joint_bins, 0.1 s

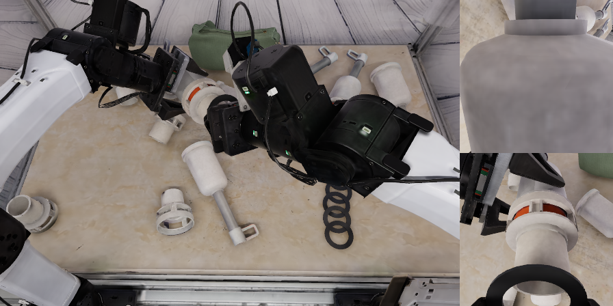R joints 53 85 86 -42 10 27, 281 12 296, 59 49 -65, 45 -86 -25, 63. L joints -17 101 92 -48 35 -71, 393 88 229, 27 -67 -69, 57 -46 68, 72. Camera 5 1 695, 47 2 -88, 1 -100 -1

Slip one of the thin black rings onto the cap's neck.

128 129 127 130 128 128 140 128 128 128 128 128 128 161
